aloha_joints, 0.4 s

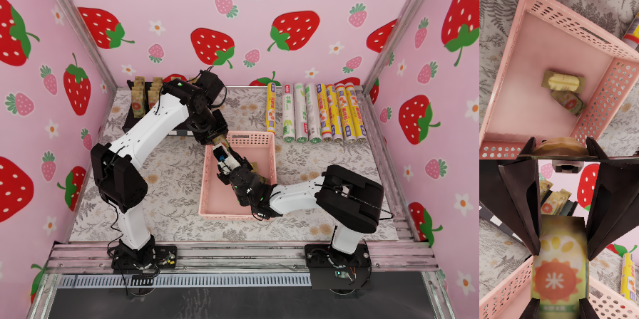R joints 66 99 43 45 43 -12, 291 45 169, 92 36 -15, 39 -86 33, 32. L joints -32 107 107 -75 9 -56, 327 70 201, 14 -27 -95, 37 -88 30, 41. Camera -167 -3 889, 51 1 -86, -1 -100 -1
[-0.561, 1.864, 1.876, -1.303, 0.155, -0.984, 0.43, 1.148, 1.736, 0.747, 0.790, 0.743, -0.217, 0.34]

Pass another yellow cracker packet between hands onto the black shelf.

[-0.561, 1.864, 1.875, -1.302, 0.154, -0.984, 0.34, 1.147, 1.736, 0.747, 0.786, 0.740, -0.215, 0.31]
